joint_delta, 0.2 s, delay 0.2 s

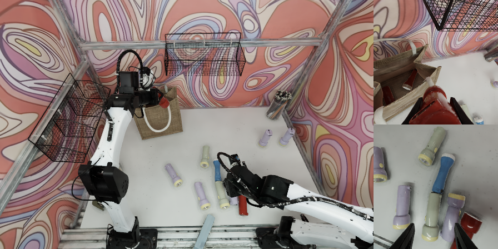R joints 58 63 47 -43 18 40, 186 -102 149, 51 25 -83, 27 -96 -13, 52. L joints -5 106 115 -44 20 -4, 508 203 349, 74 -40 -53, -32 -92 24, 37. Camera -94 65 882, 63 1 -78, -1 -100 -2

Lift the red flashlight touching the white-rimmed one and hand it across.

R592467450349558745499 L508565592544380523463
